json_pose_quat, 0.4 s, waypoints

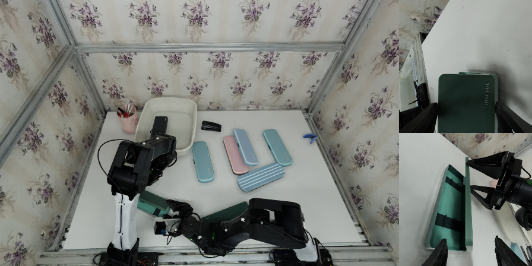R 169 174 60, 66 70 -27, 61 -29 74, 55. L 256 308 53, -37 66 -65, 68 -29 -68, 67. Camera -147 67 878, 64 -2 -77, -2 -100 1
{"right": {"position": [0.169, 0.174, 0.060], "rotation": [0.015, 0.528, 0.597, 0.603], "gripper": 0.055}, "left": {"position": [0.256, 0.308, 0.053], "rotation": [0.416, -0.802, -0.429, 0.011], "gripper": 0.067}}

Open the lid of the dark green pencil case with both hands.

{"right": {"position": [0.176, 0.187, 0.063], "rotation": [0.009, 0.517, 0.600, 0.610], "gripper": 0.054}, "left": {"gripper": 0.027}}
